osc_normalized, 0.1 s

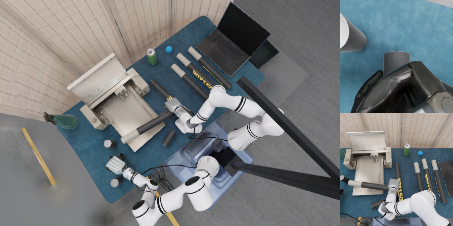R 368 44 104, -12 54 -83, 96 -14 -23, 48, tips -26 92 121, -37 132 139, -36 83 85, -46 84 66, -63 80 59. L 344 518 79, 16 24 -96, 98 9 19, 48, tips 7 91 121, 21 131 144, 23 80 81, 36 84 68, 53 80 60. Camera 188 199 1258, 15 -13 -98, -65 -76 0

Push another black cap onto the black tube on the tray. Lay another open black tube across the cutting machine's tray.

[-0.003, 0.011, -0.014, -0.005, 0.006, 0.020, 0.51, 0.000, 0.000, 0.000, 0.000, 0.000, 0.000, 0.000, 0.000, 0.000, 0.000, 0.000, 0.000, 0.000, 0.000, 0.000, 0.003, -0.002, -0.010, 0.006, 0.001, 0.000, 0.49, 0.000, 0.000, 0.000, 0.000, 0.000, 0.000, 0.000, 0.000, 0.000, 0.000, 0.000, 0.000, 0.000, 0.000, 0.000]
